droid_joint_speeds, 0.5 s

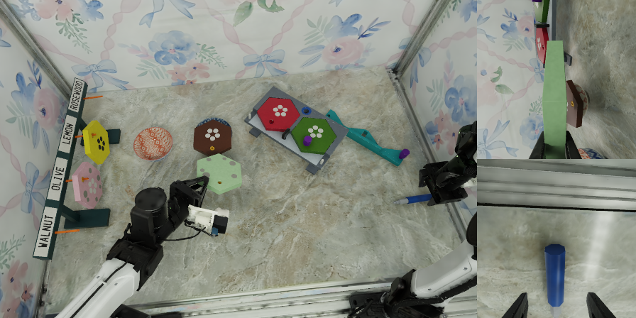R joints -33 104 70 -57 -1 53, 263 -475 50, -3 2 -100, -100 -6 3, 52. L joints -24 65 25 18 12 95, 307 123 164, 73 -58 -37, -29 23 -93, 15. Camera 3 52 853, 47 -2 -88, -9 -100 -2

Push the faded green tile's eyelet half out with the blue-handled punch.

[0.00, 0.03, -0.07, 0.11, -0.01, -0.01, 0.43, 0.00, 0.00, 0.00, 0.00, 0.00, 0.00, 1.00]
